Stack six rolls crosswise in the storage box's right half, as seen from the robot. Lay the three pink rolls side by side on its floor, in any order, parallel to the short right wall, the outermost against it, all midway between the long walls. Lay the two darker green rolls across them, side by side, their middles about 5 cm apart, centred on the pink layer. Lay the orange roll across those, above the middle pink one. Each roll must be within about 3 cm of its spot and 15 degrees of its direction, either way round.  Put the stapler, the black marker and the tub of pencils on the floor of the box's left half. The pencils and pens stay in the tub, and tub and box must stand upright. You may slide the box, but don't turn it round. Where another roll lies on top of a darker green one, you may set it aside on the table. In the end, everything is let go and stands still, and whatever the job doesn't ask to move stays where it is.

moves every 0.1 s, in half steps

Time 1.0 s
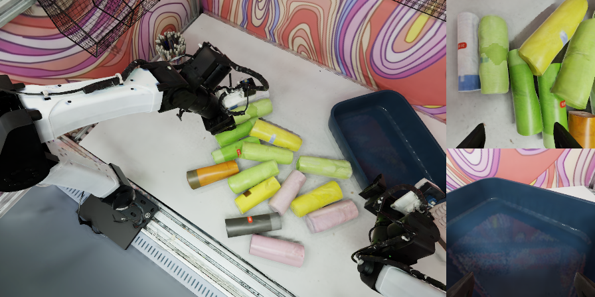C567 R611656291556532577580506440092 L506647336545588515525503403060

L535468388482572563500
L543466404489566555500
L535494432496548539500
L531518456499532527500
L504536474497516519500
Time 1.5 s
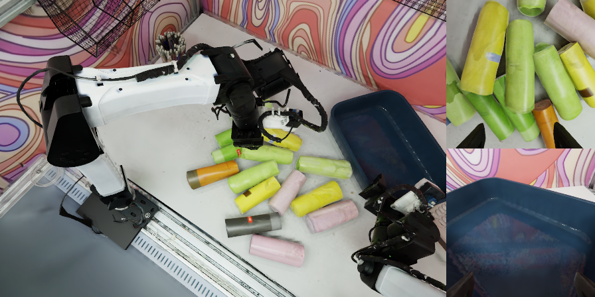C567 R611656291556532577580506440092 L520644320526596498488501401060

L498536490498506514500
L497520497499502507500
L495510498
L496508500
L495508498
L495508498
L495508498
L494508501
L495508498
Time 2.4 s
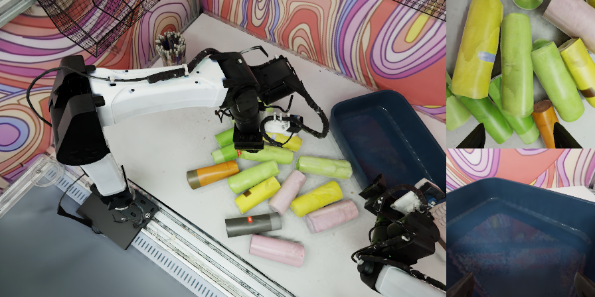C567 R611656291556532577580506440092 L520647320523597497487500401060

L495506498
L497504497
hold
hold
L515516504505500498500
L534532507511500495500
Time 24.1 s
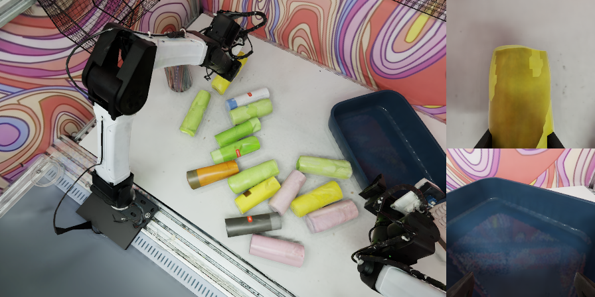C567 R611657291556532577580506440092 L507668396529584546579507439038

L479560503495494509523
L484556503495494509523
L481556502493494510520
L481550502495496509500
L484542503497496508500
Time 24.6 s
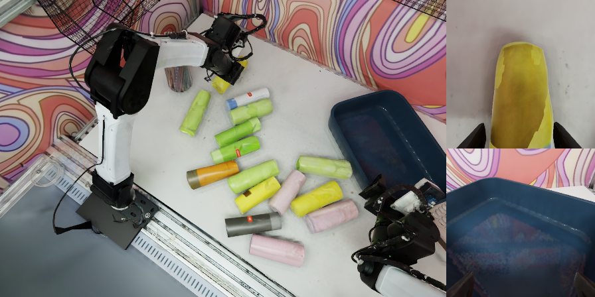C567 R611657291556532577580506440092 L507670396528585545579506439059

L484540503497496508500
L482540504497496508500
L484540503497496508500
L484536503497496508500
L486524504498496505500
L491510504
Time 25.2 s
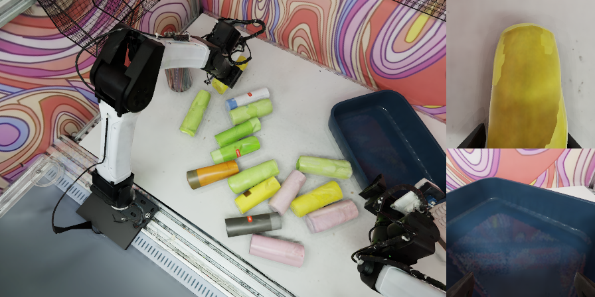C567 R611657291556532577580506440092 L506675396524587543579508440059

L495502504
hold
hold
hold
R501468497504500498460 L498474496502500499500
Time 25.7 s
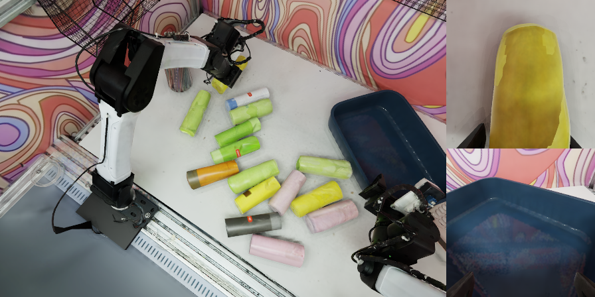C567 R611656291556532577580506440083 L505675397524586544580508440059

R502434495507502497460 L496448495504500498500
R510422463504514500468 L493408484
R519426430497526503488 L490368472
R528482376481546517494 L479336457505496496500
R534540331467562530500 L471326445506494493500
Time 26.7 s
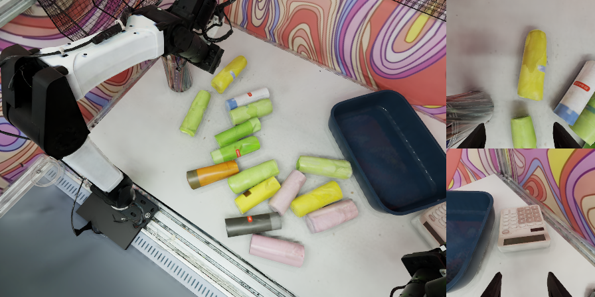C567 R617645245581548534534509407042 L489635378524583551586507449059

R456562307476566544500 L399408385499478494500
R442556316478566545500 L390424385501476493500
R433544326483564545500 L385438385503472492500
R424530339488562542500 L381466386505470491500
R418520350494558540500 L382484388507468490500
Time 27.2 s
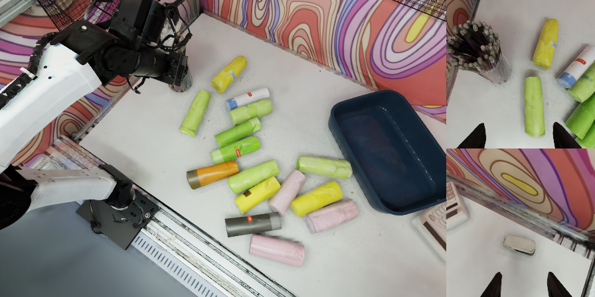C567 R609650210576565494488505401042 L468621358521578559593503463059

R411516364502556539500 L391516402509470490500
R409514374506554539500 L399536416510470489500
R406508382509556535500 L412566436511474491500
R407500390513556529500 L422584454511476491500
R415500398512554523500 L434602470510478493500
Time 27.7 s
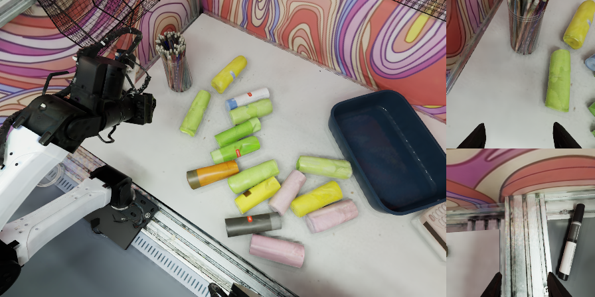C567 R591651178548578460434503425042 L448635342512574566598500482059

R424500403511552519500 L444606483510482493500
R454516426508534514500 L462586488507488497500
R480524441505522506500 L477558493505494498500
R501528467503506501500 L498518501505502498500
R502538486505502502500 L503500503505504498500
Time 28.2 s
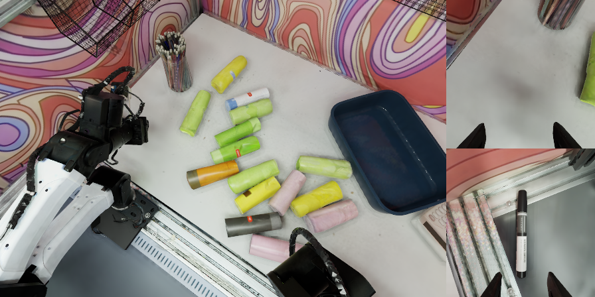C567 R581656165529585456417500445042 L439653339504576565600500494059

R502528499 L509490505507506497500
R503514501 L508488503505506498500
R503504501 L507490501505506498500
L507490501505506498500
R502504504 L507490501505506498500
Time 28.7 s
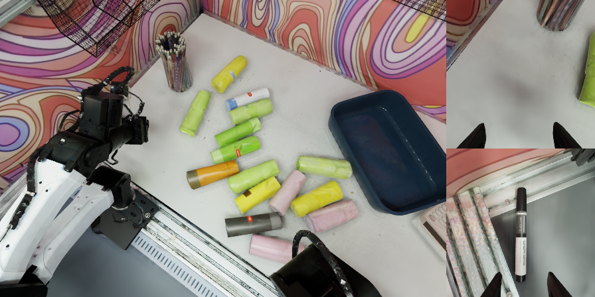C567 R581658164528586457416500445042 L439653339504575566600500493059

R502504504 L507490501505504498500
R502504504 L505494502
R499504503 L503496501
R499504503
hold
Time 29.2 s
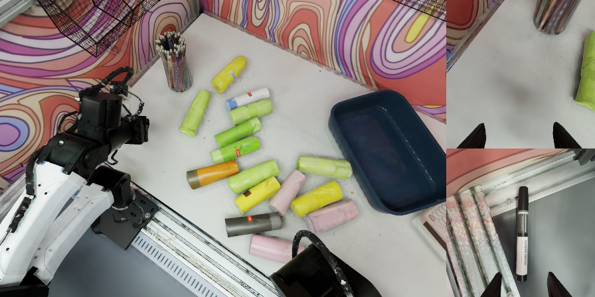C567 R582658164529586458417501444042 L440652339506573568600499492059

hold
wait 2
R512506482492500497500
R524510465485502491500
R530534458485502491500
R532546455487504490500
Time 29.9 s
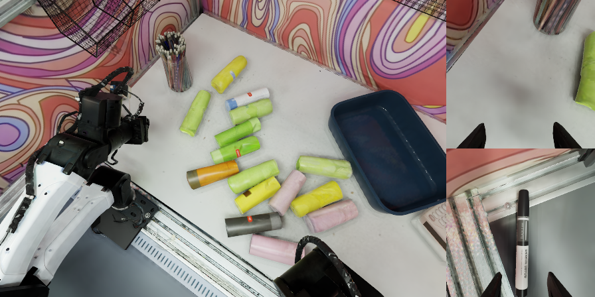C567 R583664162530585457417501444042 L440652339506573568600499492060

R529546463490504493500
R525536467491504495500
R521524469490504493500
R517522470491504495500
R509522481496504500500
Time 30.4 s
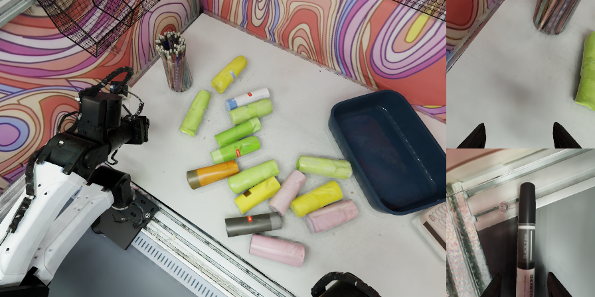C567 R586675159529586459417501444042 L440652339506573568600499492060

R502518490498504501500
R501506493
R500500500500500500500
hold
hold
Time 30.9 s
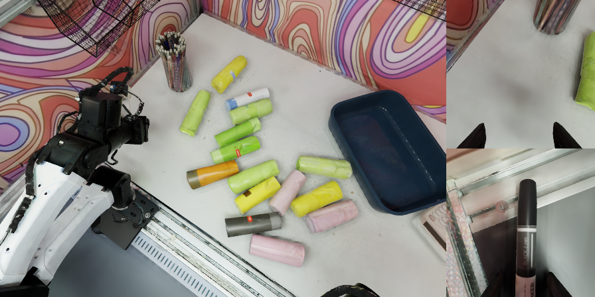C567 R586677159529587459417501444042 L440652339506573568600499492060

hold
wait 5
R499502498500502500460
R498502496498506501460
R498502496498506501480
R498500496498504501484
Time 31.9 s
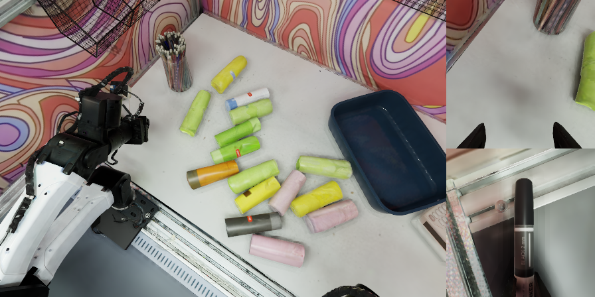C567 R586677159528587459417501444016 L440652339506573568600499492060

R500500496498504501485
R500500496498504501485
R496486502
R494470505
R485440520
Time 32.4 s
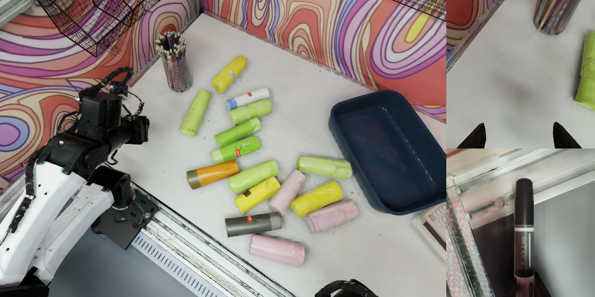C567 R585675160528587459416501445016 L440652339506573568600499492060

R479410527
R478412529
R474436536506500504490
R475478533510500509490
R481496526510500509490
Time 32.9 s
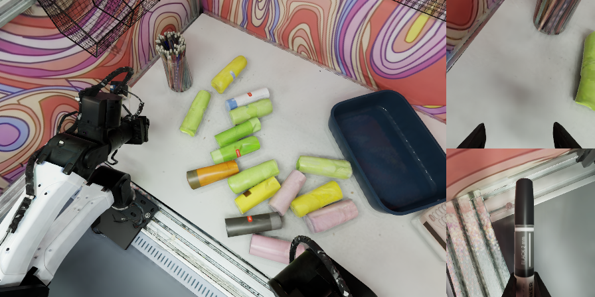C567 R583661164529585457416501445016 L440652339506573568600499492060

R490498513504500505490
R496492502
R500486496
R501486493
R501486493
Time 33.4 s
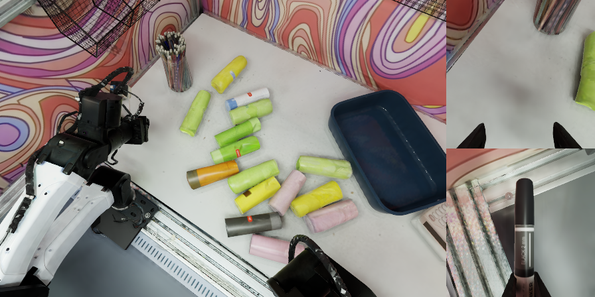C567 R582662165528587458416501445016 L440652339506573568600499492060

R502490495
R500494496
hold
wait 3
R514484518500492500490
R529470535500484500490
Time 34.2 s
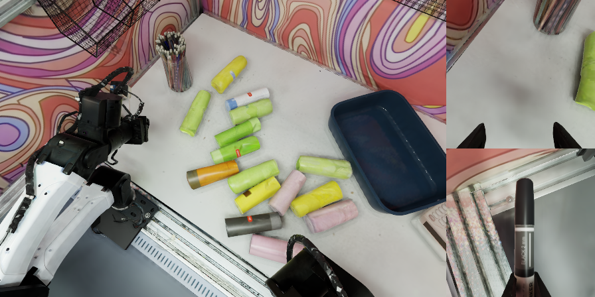C567 R583659166529586458418500443016 L440652339506573568600499492060

R547444571502470499490
R551432595505466502490
R544434614507468506490
R531446613508476512490
R522462617505478511490
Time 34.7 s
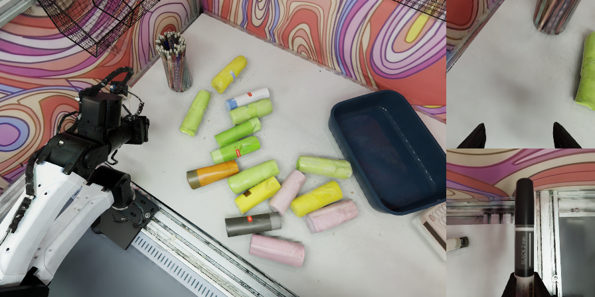C567 R598643189545585473445502416016 L440652339506573568600499492060

R519468616503478507490
R529472629502472499490
R541474637502470495490
R549484645502470495490
R556490646502470495490
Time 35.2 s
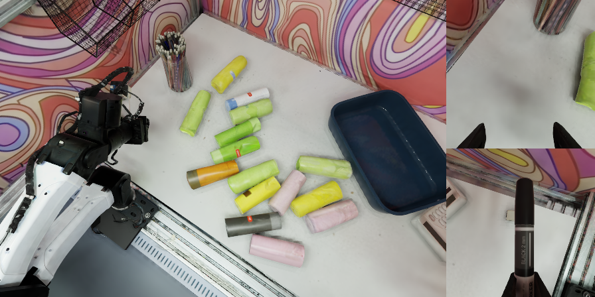C567 R605638220548587491477502403016 L440652339506573568600499492060

R559496647503474492490
R560498650505476491490
R555504653505478491490
R551508654503480492490
R542516652501482493490
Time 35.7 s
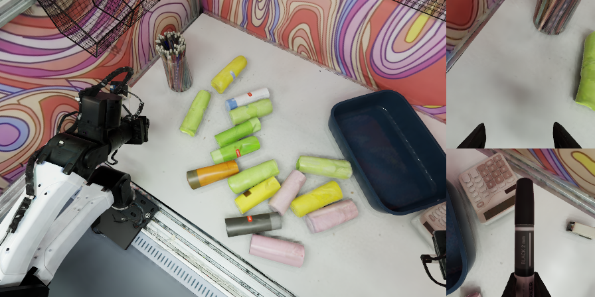C567 R615640252548588501498502400016 L440652339506573568600499492060

R534520651500482496490
R519520647498484496490
R510522645497486497490
R491524642495486498490
R478530637493488499490
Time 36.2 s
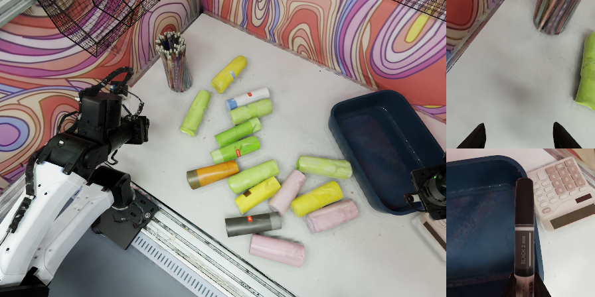C567 R617644285548588508513502401016 L440652339506573568600499492060

R468532635491488500490
R465534632489486500490
R468538630491486500490
R472542629491486500490
R483554615497490497490
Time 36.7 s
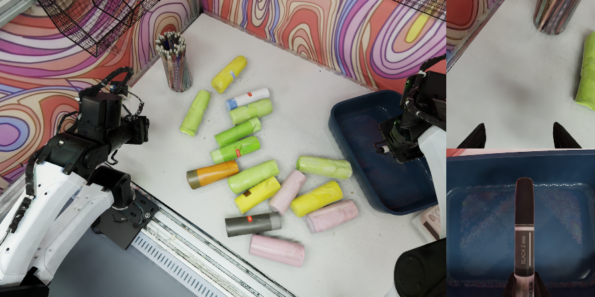C567 R612648318547587516525504403016 L440652339506573568600499492060

R493566602500490496490
R506596557497496497490
R519614533
R522618510
R521620497493500499490
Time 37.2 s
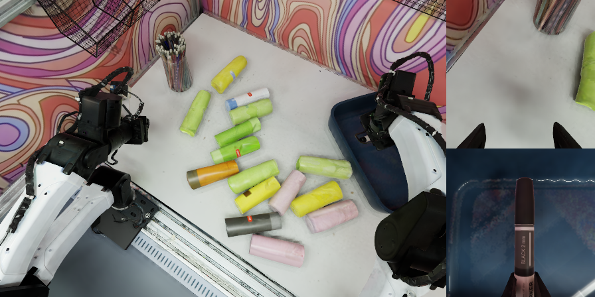C567 R612663329547587518528505404016 L440652339506573568600499492060

R519606489491500500490
R520592487491500500490
R515572485491500500490
R510558483490500502490
R506548484490500502490
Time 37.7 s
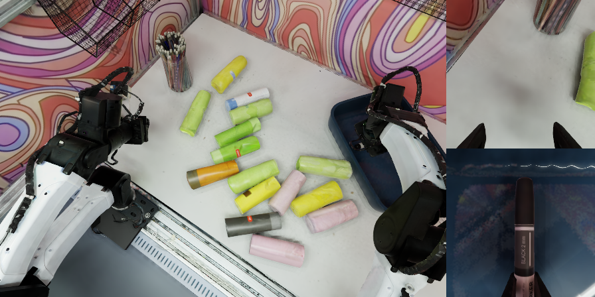C567 R614673329547587517528503404016 L440652339506573568600499492060

R503542481490500502490
R502524486494502501527
R502506490496502500527
R502506490496502500521
R502506490
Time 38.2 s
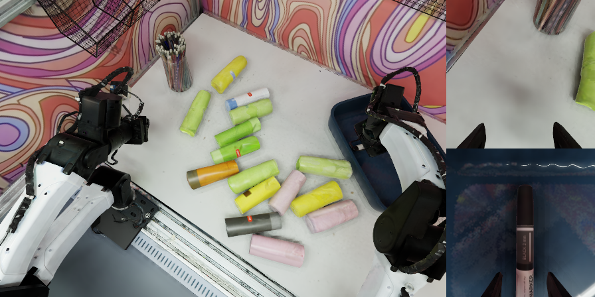C567 R614673329547587517528503404042 L440652339506573568600499492060

R501508488
R503508488
R503510488
R501508488
R502508490
R502508490
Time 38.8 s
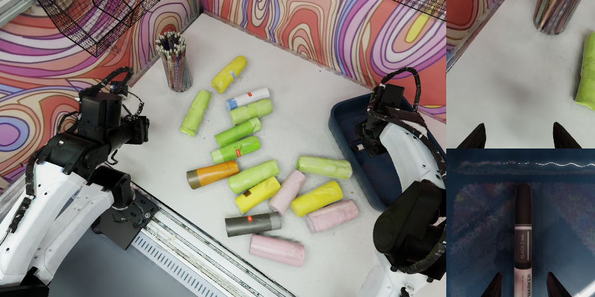C567 R614674328546587516528502404042 L440652339506573568600499492060

R503506492
R504506494
R502506495
R502506495
R500506496
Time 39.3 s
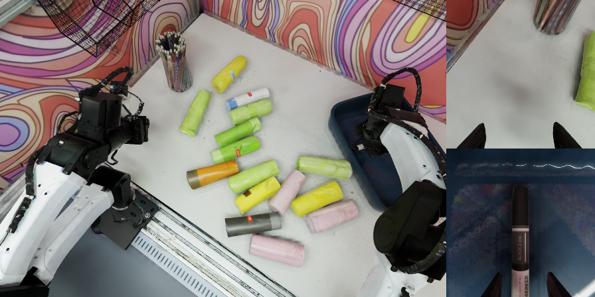C567 R614674328547587515528502404042 L440652339506573568600499492060

R498506496
R498506496
R499504498
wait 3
R495474502
R488446503501500497500
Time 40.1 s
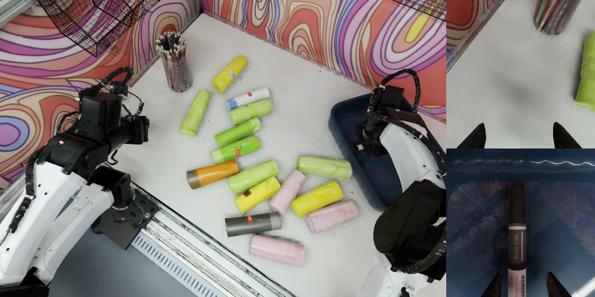C567 R614674326547587513527500404042 L440652339506573568600499492060

R479394498505500498500
R472344497509500496500
R472310482518492492500
R474294472527486488500
R483330427526476484512
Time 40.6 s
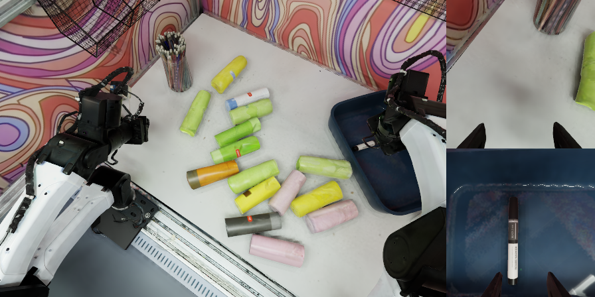C567 R611651321549585519529504404044 L440652339506573568600499492060

R491380397519468483512
R497434370511462484507
R506456366509460485500
R503466365510458487500
R497466370512454488500
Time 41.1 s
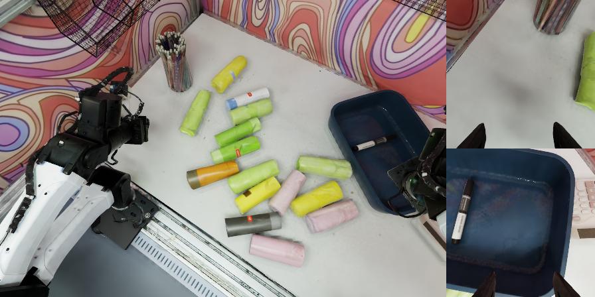C567 R610644286550583525545500411053 L440652339506573568600499492060

R490470373512450488500
R488476374510446489500
R483486378509440490500
R480492382507436490500
R476500388509434491500
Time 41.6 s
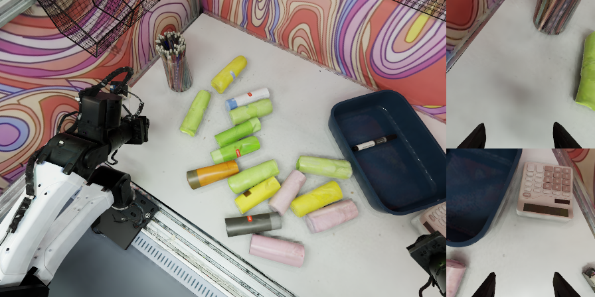C567 R611644251548581535561499421053 L440652339506573568600499492060

R473508390508430494500
R475510389509434491500
R477506390512434488500
R489506396512440484500
R500504402510446478500
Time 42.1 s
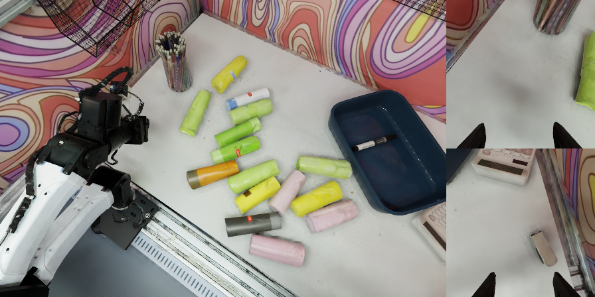C567 R612650216542581540570499428053 L440652339506573568600499492060

R515510441511456480500
R532510468509470476500
R526504508508476479500
R519504522511486484500
R510498526512490488500
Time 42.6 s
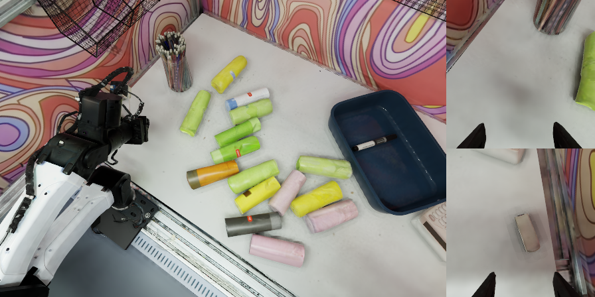C567 R614657207538581545576500436053 L440652339506573568600499492060

R507492525513492490500
R509484525513492490500
R509482525511492491500
R507484525511492491500
R505484526512492492500
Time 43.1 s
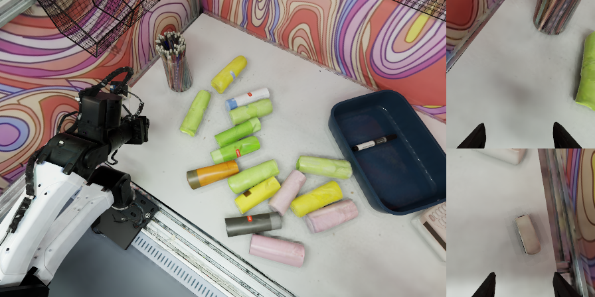C567 R614657208539580546577499436053 L440652339506573568600499492060

R503486523512494492500
R503488516508496494500
R500492511506496495500
R500494504
hold
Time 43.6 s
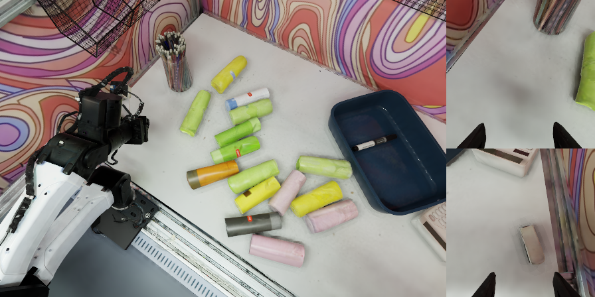C567 R615656211540576551579500438053 L440652339506573568600499492060

hold
hold
hold
hold
R525514498492500497500
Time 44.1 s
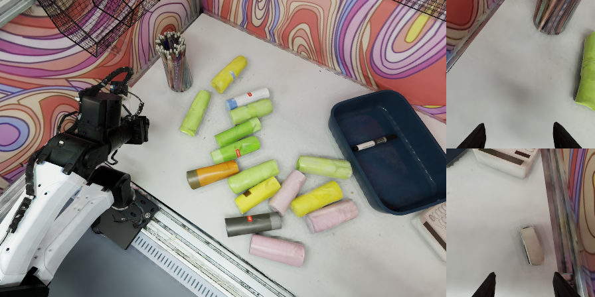C567 R615656211541576551579499439053 L440652339506573568600499492060

R551526497487500490500
R568554505482502495500
R573576507480506500500
R559582509485510505500
R546580506488512503500
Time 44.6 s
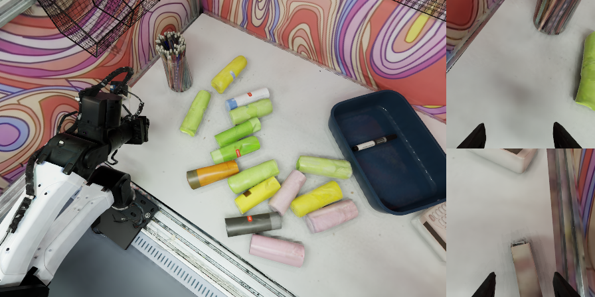C567 R622668216536579549582498443053 L440652339506573568600499492060

R529562502493512503500
R518550501495510504500
R514528496495508502500
R506518495495506502500
R506510495495506502500
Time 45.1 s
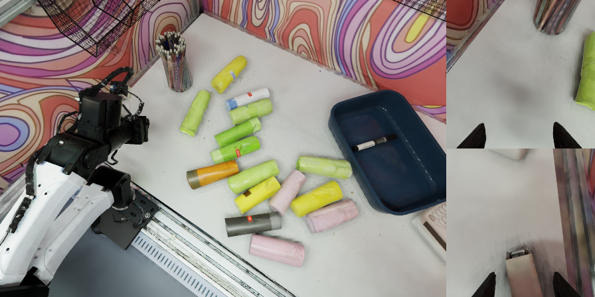C567 R623675217535580548581500441053 L440652339506573568600499492060

R504510494495504502500
R504510494495504502500
R504510494495504502500
R504510494495504502460
R504510494495504502460
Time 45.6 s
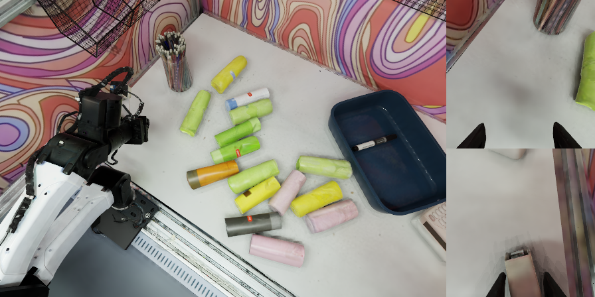C567 R624675217536581547580499441029 L440652339506573568600499492060

R504510494495504504465
R502508495497504503478
R500508496497502503479
R500506496496502502479
R498488490
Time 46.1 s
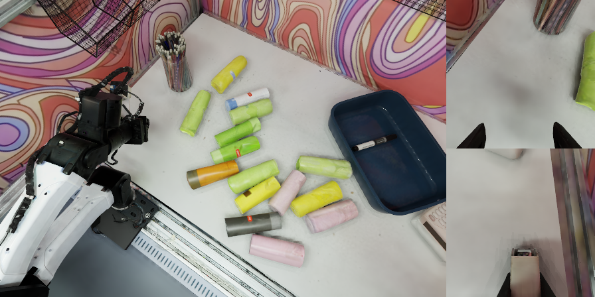C567 R624675217536581547580499440022 L440652339506573568600499492060

R495470485495502498490
R482440475496500500490
R475412469
R482410469499498498490
R479426478
